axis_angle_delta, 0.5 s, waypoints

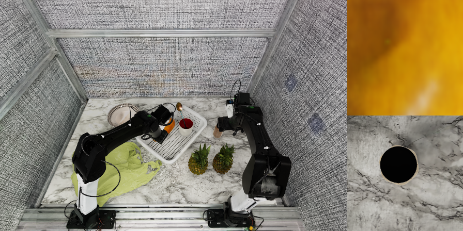R 377 -336 172, 41 1 -91, 7 -100 2, 85. L 365 27 110, 35 -4 -94, -52 -84 -17, 61. Camera -125 -58 868, 64 0 -77, -1 -100 0

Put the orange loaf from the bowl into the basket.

right position: -0.1 0.6 0.9; rotation: 0.31 -0.49 0.81 4.7; gripper: 8.5
left position: 0.3 0.2 -4.2; rotation: -0.36 -0.82 0.45 2.3; gripper: 2.2
